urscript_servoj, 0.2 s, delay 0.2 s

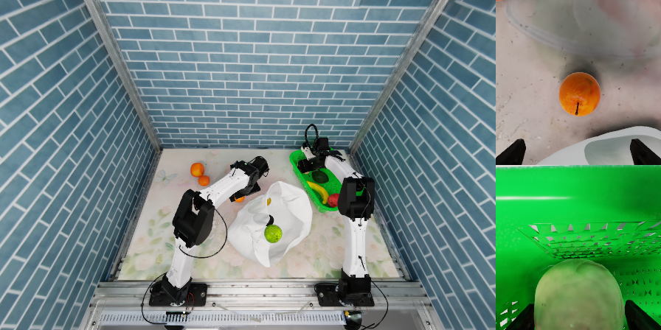R joints 2 139 117 -38 -8 -15, 587 -257 44, 48 17 -86, 33 -94 0, 76. L joints -36 120 103 -64 -18 -62, 381 85 99, 30 16 -94, 44 -90 -1, 92. Camera -111 74 889, 64 -2 -77, 0 -100 2
servoj([0.0405, 2.4188, 2.0387, -0.6652, -0.1483, -0.2597]) # right
rq_move(50) # right
servoj([-0.6347, 2.0877, 1.7890, -1.1218, -0.3062, -1.0737]) # left
rq_move(6) # left

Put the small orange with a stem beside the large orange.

servoj([0.0424, 2.4191, 2.0482, -0.6757, -0.1473, -0.2591]) # right
servoj([-0.5717, 2.1828, 1.6653, -0.8805, -0.2863, -0.9606]) # left
rq_move(4) # left
